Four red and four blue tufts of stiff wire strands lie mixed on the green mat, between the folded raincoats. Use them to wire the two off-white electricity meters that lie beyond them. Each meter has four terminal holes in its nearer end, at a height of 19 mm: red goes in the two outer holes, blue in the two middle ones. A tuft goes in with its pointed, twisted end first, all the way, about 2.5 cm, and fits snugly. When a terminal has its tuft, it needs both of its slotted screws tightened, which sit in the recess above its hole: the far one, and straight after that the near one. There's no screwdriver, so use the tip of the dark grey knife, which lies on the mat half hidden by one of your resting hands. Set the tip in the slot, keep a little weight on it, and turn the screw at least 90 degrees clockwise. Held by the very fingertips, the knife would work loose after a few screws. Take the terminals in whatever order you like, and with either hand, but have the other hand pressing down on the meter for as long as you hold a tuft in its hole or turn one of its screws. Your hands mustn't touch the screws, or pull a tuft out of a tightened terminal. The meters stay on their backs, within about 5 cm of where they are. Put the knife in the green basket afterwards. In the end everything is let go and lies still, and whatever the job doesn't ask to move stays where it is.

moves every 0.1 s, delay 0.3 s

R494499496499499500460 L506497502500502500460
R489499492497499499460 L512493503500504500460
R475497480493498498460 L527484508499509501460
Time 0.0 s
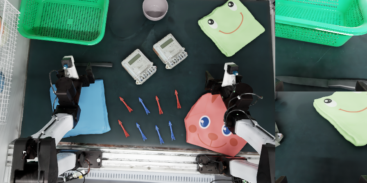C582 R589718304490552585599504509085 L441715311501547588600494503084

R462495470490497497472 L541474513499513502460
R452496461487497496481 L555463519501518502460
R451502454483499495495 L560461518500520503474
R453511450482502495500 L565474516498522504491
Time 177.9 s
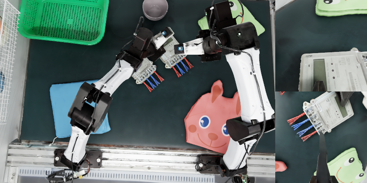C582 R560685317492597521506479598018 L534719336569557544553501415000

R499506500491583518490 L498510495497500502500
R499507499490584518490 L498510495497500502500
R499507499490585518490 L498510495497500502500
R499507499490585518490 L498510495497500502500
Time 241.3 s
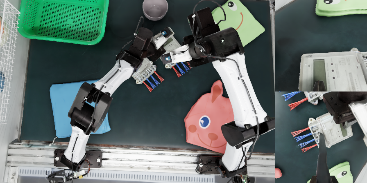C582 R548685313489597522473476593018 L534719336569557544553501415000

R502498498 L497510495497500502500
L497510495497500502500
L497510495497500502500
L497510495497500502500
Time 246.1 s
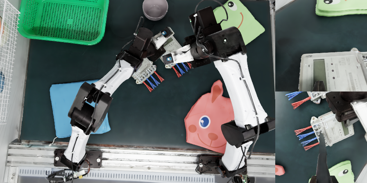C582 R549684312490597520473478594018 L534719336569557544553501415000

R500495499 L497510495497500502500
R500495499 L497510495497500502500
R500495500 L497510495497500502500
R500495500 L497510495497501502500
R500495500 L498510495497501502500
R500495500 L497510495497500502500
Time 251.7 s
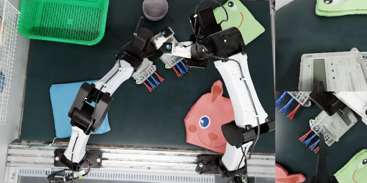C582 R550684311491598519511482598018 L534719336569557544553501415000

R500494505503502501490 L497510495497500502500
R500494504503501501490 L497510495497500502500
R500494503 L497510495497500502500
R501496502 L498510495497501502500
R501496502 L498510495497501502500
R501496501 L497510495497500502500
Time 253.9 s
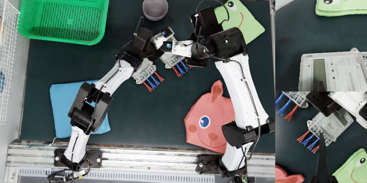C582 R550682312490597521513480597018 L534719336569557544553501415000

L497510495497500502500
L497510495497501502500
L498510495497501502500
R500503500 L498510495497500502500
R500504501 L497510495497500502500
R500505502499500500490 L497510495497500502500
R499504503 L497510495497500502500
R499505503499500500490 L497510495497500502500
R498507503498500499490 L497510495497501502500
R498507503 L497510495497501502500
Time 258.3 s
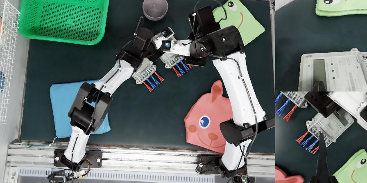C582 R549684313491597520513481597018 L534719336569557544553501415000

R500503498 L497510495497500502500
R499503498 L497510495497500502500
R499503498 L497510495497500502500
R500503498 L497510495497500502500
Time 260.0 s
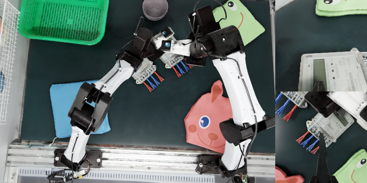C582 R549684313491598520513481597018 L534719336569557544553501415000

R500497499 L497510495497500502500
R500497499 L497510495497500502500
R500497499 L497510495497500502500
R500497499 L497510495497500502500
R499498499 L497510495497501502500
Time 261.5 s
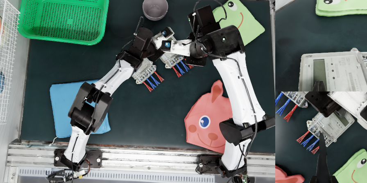C582 R549684313491598520513481597018 L534719336569557544553501415000

R498499499 L497510495497500502500
R499499499 L497510495497500502500
R499499499 L497510495497500502500
L497510495497500502500
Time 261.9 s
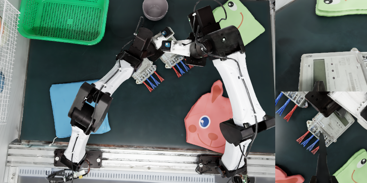C582 R549684313491598520513481597018 L534719336569557544553501415000

L497510495497500502500
L497510495497501502500
R499500500 L497510495497501502500
R500501501 L497510495497500502500
R500501501 L497510495497500502500
R500502501500500500490 L497510495497500502500
R500502501 L497510495497500502500
R500502501 L497510495497500502500
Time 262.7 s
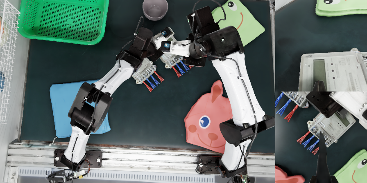C582 R549684312491598520513481597018 L534719336569557544553501415000

R500502501 L497510495497501502500
R500502501 L497510495497501502500
R500502501 L497510495497500502500
R500502501 L497510495497500502500
R500502501 L497510495497500502500
R500502501 L497510495497500502500
R500502501 L497510495497500502500
R500502501 L497510495497500502500
R500502501 L497510495497501502500
R500502501 L497510495497501502500
L497510495497500502500
R500504502498508502490 L497510495497500502500
R500505503497517504490 L497510495497500502500
R501505504495537508490 L497510495497500502500
R502506505493554512490 L497510495497500502500
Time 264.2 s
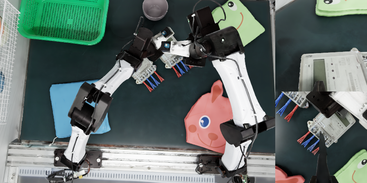C582 R549684312491598520514482597018 L534719336569557544553501415000

R503506504491568514490 L497510495497500502500
R504506503490575516490 L497510495497501502500
R504506503490579517490 L498510495497501502500
R504507502490581517490 L497510495497500502500
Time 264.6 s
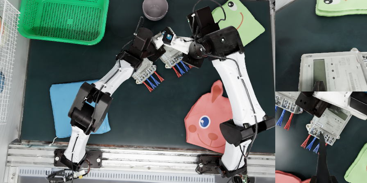C582 R549684312491598519560490579018 L534719336569557544553501415000

R503507501490582517490 L497510495497500502500
R503507501490583517490 L497510495497500502500
R503507500490583517490 L497510495497500502500
R503507500490582517490 L497510495497500502500
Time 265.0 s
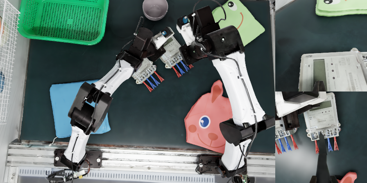C582 R550685312491598518597504525018 L534719336569557544553501415000

R502507499490582517490 L497510495497500502500
R502506499490582516490 L497510495497501502500
R502506499490581516490 L497510495497501502500
R502506499490580515490 L497510495497500502500
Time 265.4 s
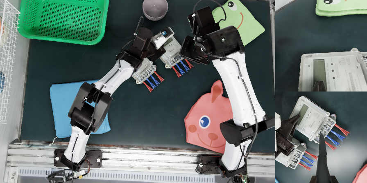C582 R550685311490598517579519441018 L534719336569557544553501415000

R502506499491566512490 L497510495497500502500
R503506499493552509490 L497510495497500502500
R503506500495533506490 L497510495497500502500
R503506501497519503490 L497510495497500502500
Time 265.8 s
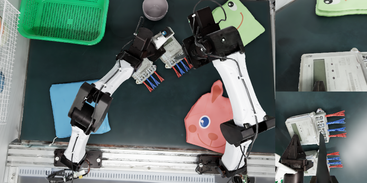C582 R549685311489598518525520405018 L534719336569557544553501415000

R503505501498510501490 L497510495497500502500
R503505501499505500490 L497510495497501502500
R503505501499503499490 L497510495497501502500
R503505501 L497510495497500502500
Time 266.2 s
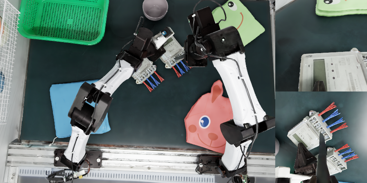C582 R549685311488598518498518402018 L534719336569557544553501415000

R503505501 L497510495497500502500
R503505501 L497510495497500502500
R503505500 L497510495497500502500
R503505500 L497510495497500502500
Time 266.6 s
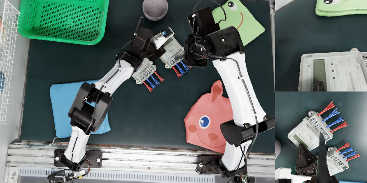C582 R549685311488598518496518402018 L534719336569557544553501415000

R502505500 L497510495497500502500
R502505501 L497510495497501502500
R502505501 L498510495497501502500
R502505501 L497510495497500502500
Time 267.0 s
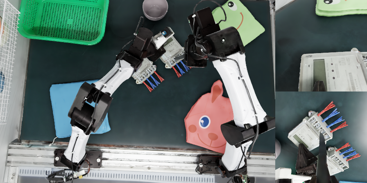C582 R549685311488598518496518402018 L534719336569557544553501415000

R502505501 L497510495497500502500
R501504500 L497510495497500502500
R501504500 L497510495497500502500
R501504500 L497510495497500502500
R501504500 L497510495497500502500
R501504500 L497510495497501502500
R502487495503500501490 L497510495497501502500
R503470488506500502490 L497510495497500502500
R503470489506500502490 L497510495497500502500
R504471490505500502490 L497510495497500502500
R504472491505500502490 L497510495497500502500
R504473492505500501490 L497510495497500502500
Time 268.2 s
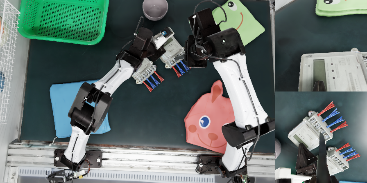C582 R549685310488597519496519402018 L534719336569557544553501415000

R504473493506493500490 L497510495497500502500
R504473494507486498490 L497510495497501502500
R505475495510468494490 L497510495497501502500
R504478498512452490490 L497510495497500502500
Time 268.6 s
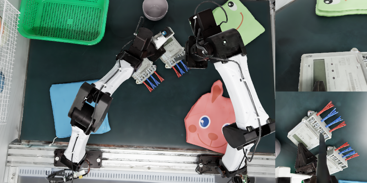C582 R550684309488598518497518402018 L534719336569557544553501415000

R505480499513436486490 L497510495497500502500
R504481501514426484490 L497510495497500502500
R505483502515420482490 L497510495497500502500
R505482503515417482490 L497510495497500502500
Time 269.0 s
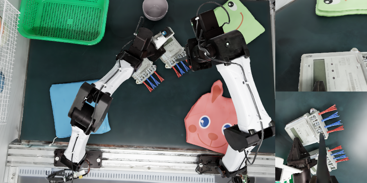C582 R550682308488598518541522412018 L534719336569557544553501415000

R505483504516415481490 L497510495497500502500
R504483504516414481490 L497510495497501502500
R503484505516414481490 L497510495497501502500
R503484505516413481490 L497510495497500502500
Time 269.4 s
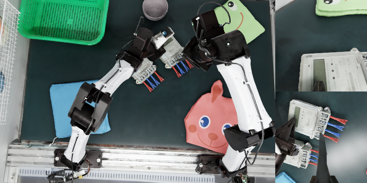C582 R551682308489598517590518460018 L534719336569557544553501415000

R502485505516413481490 L497510495497500502500
R502486506515413481490 L497510495497500502500
R501486506515418482490 L497510495497500502500
R501487506514422483490 L497510495497500502500
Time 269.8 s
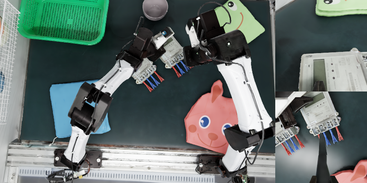C582 R551682308490598517587501550018 L534719336569557544553501415000

R501489506512438487490 L497510495497500502500
R500489506510453490490 L497510495497501502500
R500492506507470494490 L497510495497501502500
R500495507505483497490 L497509495497500502500
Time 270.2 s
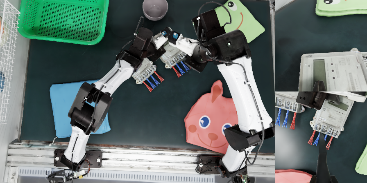C582 R551682308491598518539487591018 L534719336569557544553501415000

R499498508504490498490 L497510495497500502500
R499500509503495499490 L497510495497500502500
R499502509502497499490 L497510495497500502500
R498501509502498500490 L497510495497500502500
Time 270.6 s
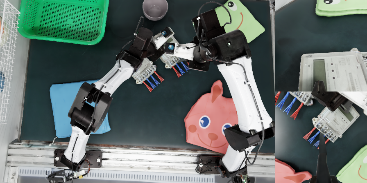C582 R551682308491598518517484597018 L534719336569557544553501415000

R498498509503498500490 L497510495497500502500
R499494508504498501490 L497510495497501502500
R499492508504498501490 L497510495497501502500
R499491508504499501490 L497510495497500502500
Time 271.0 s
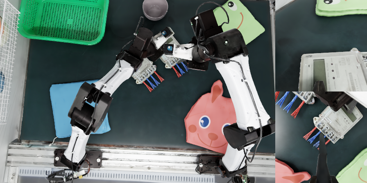C582 R551685308492598516515486598018 L534719336569557544553501415000

R499492507504499501490 L497510495497500502500
R500494505503499501490 L497510495497500502500
R501497502 L497510495497500502500
R501498502 L497510495497500502500
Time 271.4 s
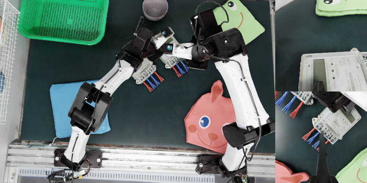C582 R550683310491598518514483598018 L534719336569557544553501415000

R500498501 L497510495497500502500
R499498501 L497510495497501502500
R499498500 L497510495497501502500
R499498500 L497510495497500502500
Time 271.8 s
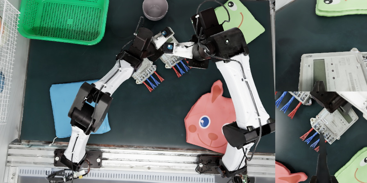C582 R551683310491598518513483598018 L534719336569557544553501415000

L497510495497500502500
L497510495497500502500
L497510495497500502500
L497510495497500502500
L497510495497500502500
L497510495497501502500
L497510495497501502500
L497510495497500502500
R500501500 L497510495497500502500
R499503500499500499490 L497510495497500502500
R499505501 L497510495497500502500
R499506501 L497510495497500502500
R501508501 L497510495497500502500
R501509501 L497510495497501502500
R501508501 L497510495497501502500
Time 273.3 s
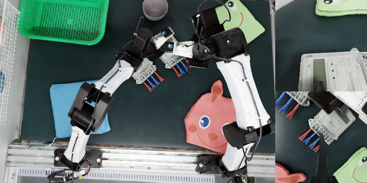C582 R551682311491598520513481597018 L534719336569557544553501415000

R500509500 L497510495497500502500
R500509500 L497510495497500502500
R501509500 L497510495497500502500
R501509500497501499490 L497510495497500502500
R501508500 L497510495497500502500
R501506500 L497510495497500502500
R501502499 L497510495497501502500
L497510495497501502500
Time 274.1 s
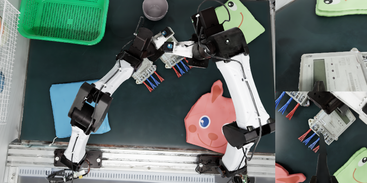C582 R550684311491598519513483598018 L534719336569557544553501415000

L497510495497500502500
L497510495497500502500
R500502502499509501490 L497510495497500502500
R500504503498518503490 L497510495497500502500
R501505503495538507490 L497510495497500502500
R503506502493554510490 L497510495497500502500
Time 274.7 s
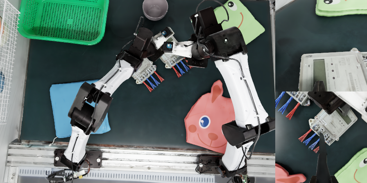C582 R550684311491598519515483597018 L534719336569557544553501415000

R503506501492567513490 L497510495497501502500
R504506500491575514490 L497510495497501502500
R504506499490579515490 L497510495497500502500
R503506498490581515490 L497510495497500502500
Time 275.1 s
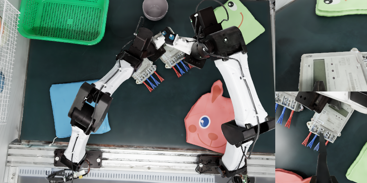C582 R551684311491598518554490583018 L534719336569557544553501415000

R503506497490581515490 L497510495497500502500
R502506496490582515490 L497510495497500502500
R501506496490582515490 L497510495497500502500
R501506495490582515490 L497510495497500502500
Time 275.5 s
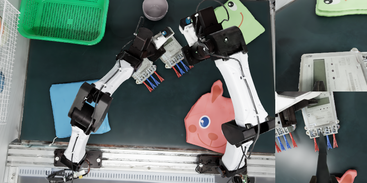C582 R551684311491598517597505524018 L534719336569557544553501415000

R499506494490581515490 L497510495497500502500
R498506494490581515490 L497510495497501502500
R498506494490580515490 L497510495497501502500
R497506494490578514490 L497510495497500502500
